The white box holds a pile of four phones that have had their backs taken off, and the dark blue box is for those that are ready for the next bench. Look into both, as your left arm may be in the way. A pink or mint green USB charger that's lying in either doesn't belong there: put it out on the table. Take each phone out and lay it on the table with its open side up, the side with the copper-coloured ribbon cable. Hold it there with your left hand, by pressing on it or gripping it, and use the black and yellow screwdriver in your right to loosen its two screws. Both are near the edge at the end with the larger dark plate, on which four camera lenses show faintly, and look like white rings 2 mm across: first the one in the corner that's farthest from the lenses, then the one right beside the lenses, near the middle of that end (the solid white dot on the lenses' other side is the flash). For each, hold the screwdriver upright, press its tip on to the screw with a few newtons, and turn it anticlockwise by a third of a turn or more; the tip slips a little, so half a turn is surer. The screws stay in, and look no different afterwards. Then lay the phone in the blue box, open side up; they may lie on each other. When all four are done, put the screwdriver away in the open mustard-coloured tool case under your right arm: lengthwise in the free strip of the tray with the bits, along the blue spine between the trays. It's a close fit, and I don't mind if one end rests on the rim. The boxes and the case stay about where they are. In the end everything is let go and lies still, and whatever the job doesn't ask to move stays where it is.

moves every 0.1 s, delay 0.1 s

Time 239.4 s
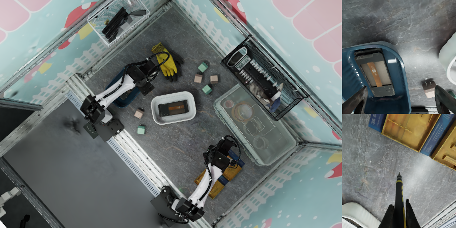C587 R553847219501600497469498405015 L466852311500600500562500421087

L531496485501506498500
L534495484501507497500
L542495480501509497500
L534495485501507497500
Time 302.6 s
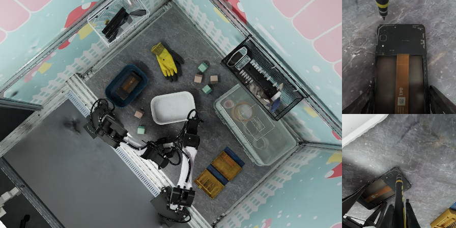C587 R521858239502600502592499460015 L504879227558579519531500405073

R496494496499592501490 L498502501
R497494496499591500490 L498501501
R497496495499590500490 L499502501
R497496495499566500490 L498502501
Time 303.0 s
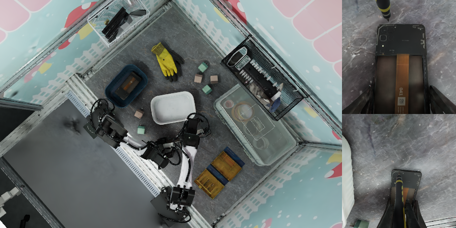C587 R521859240502600499531499405015 L504879227558579519531500405073

R497495496499542500490 L498501501
R497495495499522500490 L498502501
R497495495499512500490 L499502501
R497495494499507500490 L499502501
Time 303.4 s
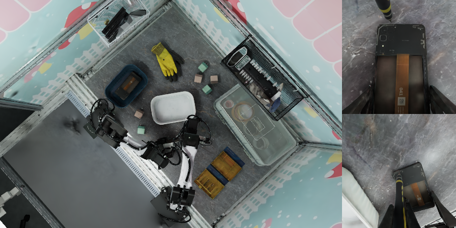C587 R522859241501600499489499401015 L504879227558579519531500405073

R498495494498505499490 L498502501
R498495494498503499490 L498501501
R498495494 L498501501
R499495495 L498502501
